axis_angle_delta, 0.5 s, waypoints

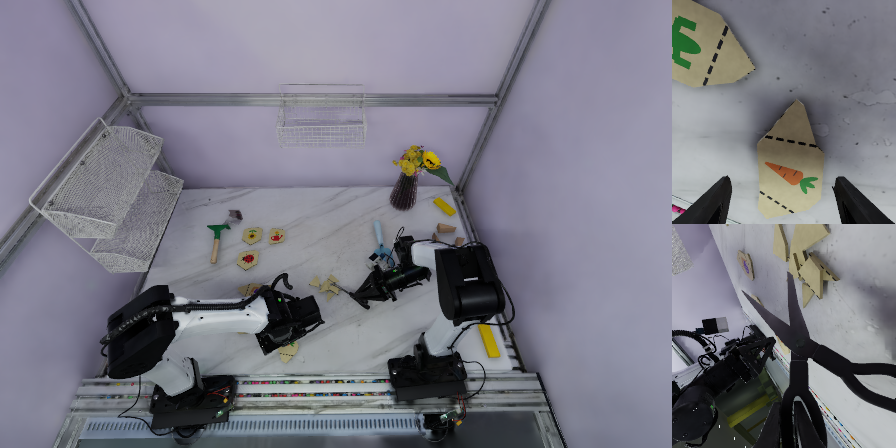R 196 -147 90, -13 88 -46, -21 -48 -85, 8. L 116 80 38, 17 10 -98, 40 -92 -2, 72. Camera -179 -38 904, 62 -6 -79, -10 -100 0

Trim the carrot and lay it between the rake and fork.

right position: 0.0 0.0 0.0; rotation: -0.88 0.45 0.17 0.1; gripper: 0.0
left position: 0.0 -0.6 -2.4; rotation: -0.86 -0.31 0.41 0.7; gripper: 7.3
